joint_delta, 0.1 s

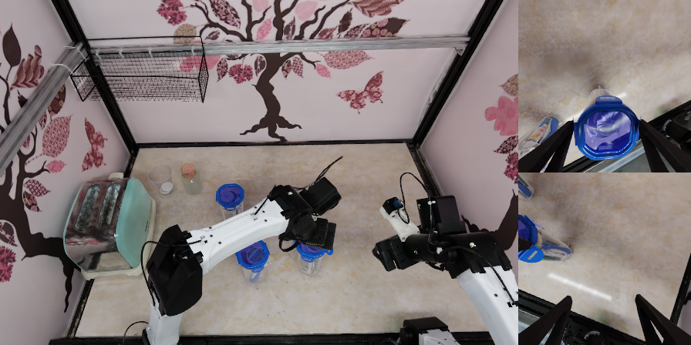R joints 5 50 53 -65 -8 -15, 202 -262 188, 45 18 -87, 36 -93 0, 83. L joints -57 111 100 -59 0 -38, 246 -73 157, 20 -29 -94, -34 -92 21, 86. Camera -125 51 882, 64 1 -77, -1 -100 -2

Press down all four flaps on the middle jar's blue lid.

R500500500500500500499 L498512502502512498499
